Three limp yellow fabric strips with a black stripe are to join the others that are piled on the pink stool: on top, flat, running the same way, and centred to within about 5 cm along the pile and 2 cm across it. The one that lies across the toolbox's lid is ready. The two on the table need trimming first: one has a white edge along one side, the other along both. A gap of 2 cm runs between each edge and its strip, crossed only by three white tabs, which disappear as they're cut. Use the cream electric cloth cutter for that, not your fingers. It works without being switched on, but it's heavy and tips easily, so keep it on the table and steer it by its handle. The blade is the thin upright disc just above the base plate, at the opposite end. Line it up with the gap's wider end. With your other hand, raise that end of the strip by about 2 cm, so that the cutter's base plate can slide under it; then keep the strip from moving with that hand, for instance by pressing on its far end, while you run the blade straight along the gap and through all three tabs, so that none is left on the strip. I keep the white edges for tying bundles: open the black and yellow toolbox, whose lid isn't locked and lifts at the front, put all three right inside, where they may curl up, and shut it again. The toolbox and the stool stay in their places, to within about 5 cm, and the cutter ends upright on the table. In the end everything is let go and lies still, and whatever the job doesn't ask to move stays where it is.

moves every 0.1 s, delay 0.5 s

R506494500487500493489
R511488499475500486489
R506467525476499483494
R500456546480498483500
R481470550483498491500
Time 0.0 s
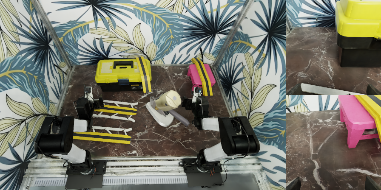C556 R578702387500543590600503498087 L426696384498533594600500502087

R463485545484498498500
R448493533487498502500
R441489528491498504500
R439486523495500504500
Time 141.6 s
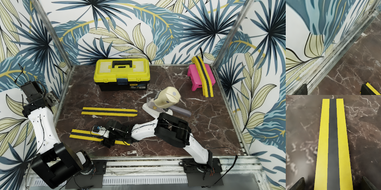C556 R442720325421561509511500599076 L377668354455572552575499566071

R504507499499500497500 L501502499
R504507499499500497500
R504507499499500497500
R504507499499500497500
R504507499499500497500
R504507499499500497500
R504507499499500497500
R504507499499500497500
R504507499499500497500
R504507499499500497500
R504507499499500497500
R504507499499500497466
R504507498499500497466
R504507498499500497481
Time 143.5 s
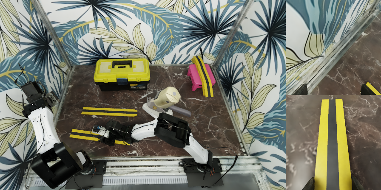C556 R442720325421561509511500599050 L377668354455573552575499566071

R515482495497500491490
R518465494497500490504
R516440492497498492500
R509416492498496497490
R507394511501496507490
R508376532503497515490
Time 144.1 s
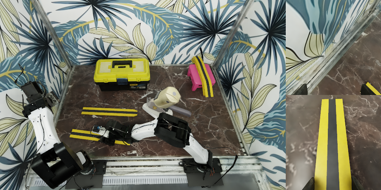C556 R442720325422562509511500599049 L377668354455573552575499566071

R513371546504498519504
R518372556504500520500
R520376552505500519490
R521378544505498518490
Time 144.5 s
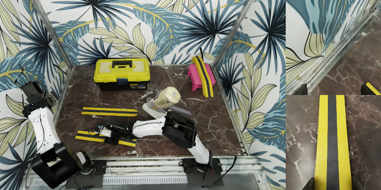C556 R451715323436576505512503599050 L377668354455573552575499566071

R521378541505497518490
R523376540505497519504
R527377544507498520500
R532385549507499520490
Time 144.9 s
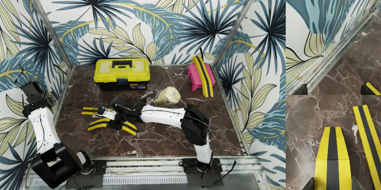C556 R459688342432573508517505598050 L377668354455573552575499566071

R536398560510507520490
R540410568512514520490
R547421570515520520504
R552422570518523521500
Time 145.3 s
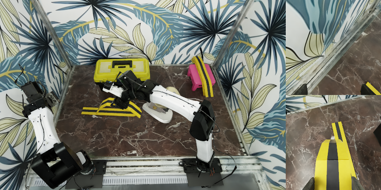C556 R467660360426567512521506598050 L377668354455573552575499566071

R559427567519525521490
R563426566521526521490
R572438554518526517490
R579441543516526514504
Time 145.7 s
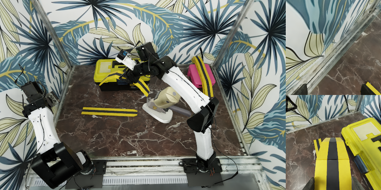C556 R478642381422558525534505594049 L377668354455573552575499566071

R585442528513523508500
R587439520512520504490
R589439512511518501490
R591441506510517500490
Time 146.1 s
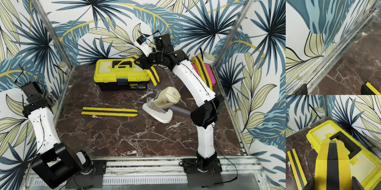C556 R497641406429553547559506581049 L377668354455573552575499566071

R591445502509517499504
R590452500508517497500
R589452503509517496490
R588453508510517495490
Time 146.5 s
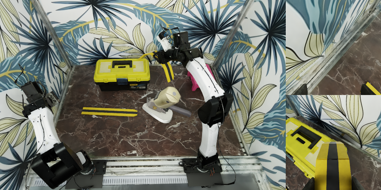C556 R528645421448558563580509559049 L377668354455573552575499566071

R589455517516517494490
R591459521520518493504
R591466517519518492500
R590466518520518491490
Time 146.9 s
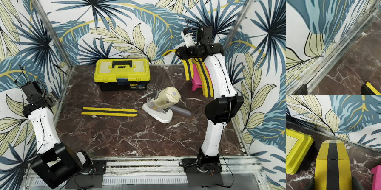C556 R560642424465564569592508539050 L377668354455573552575499566071

R557472514516510494490
R525476511513503496490
R502479511512498497504
R492483515512496497500
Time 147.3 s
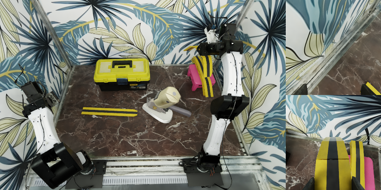C556 R591642429485564575598503517050 L377668354455573552575499566071

R493491517514496497490
R495494519517496496490
R496499516520497495490
R495491516524497494504
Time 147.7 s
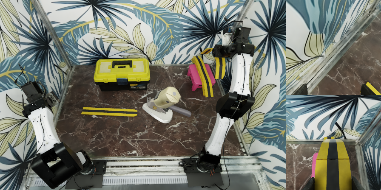C556 R608649431496567574600501505049 L377668354455573552575499566071

R495479516527497494500
R497472521529497493490
R498468522528497494490
R497470521525497494490
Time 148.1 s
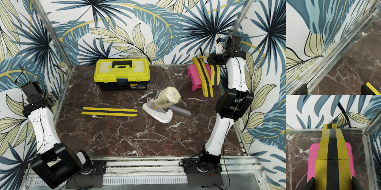C556 R607669431493574567600504505049 L377668354455573552575499566071

R496475518520497496504
R495483514516497497500
R494487511512497498490
R493491507509497499490
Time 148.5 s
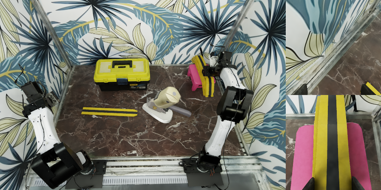C556 R607689429494574567600504505050 L377668354455573552575499566071

R493494503505497500490
R492497500503497500504
R492497499
R493497499501498500490
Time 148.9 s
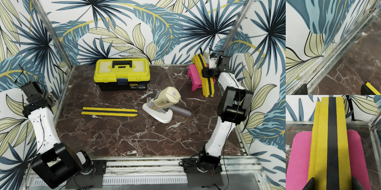C556 R607690432495566575600500506050 L377668354455573552575499566071

R493497499
R493497499
R492497499
R492497498
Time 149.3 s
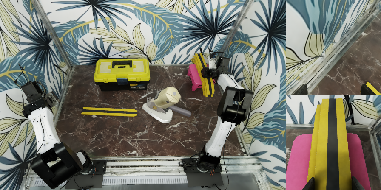C556 R607690433495564577600500507050 L377668354455573552575499566071

R492497499
R492497498
R492498498500497501528
R492499497500497501528
R491498495499497501519
R491495496499497501500
R492481498501497500500
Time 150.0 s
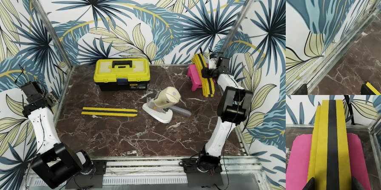C556 R607690433495564577600500507050 L377668354455573552575499566071

R492475495500497501500
R492462491500497501500
R493442494503497500500
R493426494505497500500
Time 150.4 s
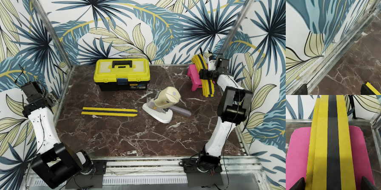C556 R607693431495567574600501506076 L377668354455573552575499566071

R494410496509496500500
R480395493514493500500
R465387487516490501500
R442399485516486502500
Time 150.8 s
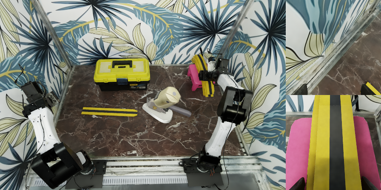C556 R606695427493573568600503507076 L377668354455573552575499566071

R424413488517482503500
R413433490515479505500
R412447489513479506500
R414458487511479507500
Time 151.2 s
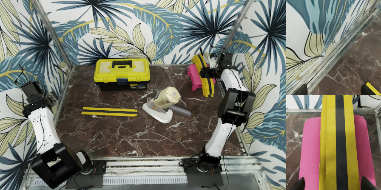C556 R603681421489576564599507508076 L377668354455573552575499566071

R415460486511479508500
R415457487512479509500
R415454488512479510500
R415454490513478510500
